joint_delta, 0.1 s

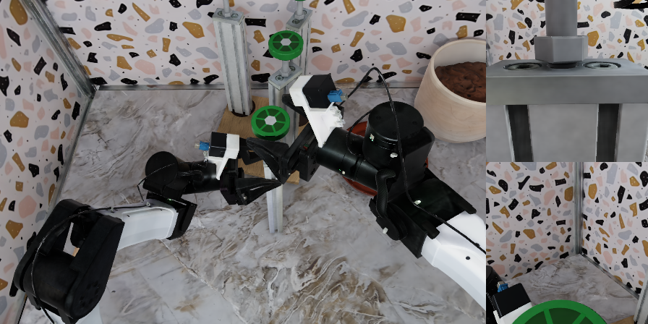R joints 31 83 71 8 -28 1, 354 2 379, 52 85 -8, 85 -52 -4, 89. L joints -22 112 53 79 64 -18, 352 6 247, 7 -98 16, -100 -7 0, 61. Camera 0 -10 853, 51 10 -85, 6 -100 -8

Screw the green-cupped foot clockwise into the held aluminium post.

R425614613472108428502 L500500500501500500460
